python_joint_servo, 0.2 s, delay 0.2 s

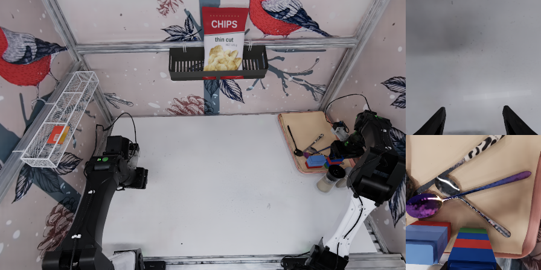R joints -29 127 113 -70 -4 -33, 404 -511 83, 13 3 -99, 5 -100 -2, 47. L joints 3 71 65 -64 3 8, 264 309 169, 33 -3 -95, -9 -100 0, 64. Camera -121 61 885, 64 0 -77, -2 -100 -2
right.servo_j([-0.501, 2.216, 1.970, -1.227, -0.069, -0.570])
right.gripper.move(0.047)
left.servo_j([0.060, 1.243, 1.131, -1.121, 0.047, 0.139])
left.gripper.move(0.064)

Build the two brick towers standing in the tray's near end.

right.servo_j([-0.504, 2.208, 1.943, -1.198, -0.079, -0.580])
right.gripper.move(0.065)
left.gripper.move(0.065)
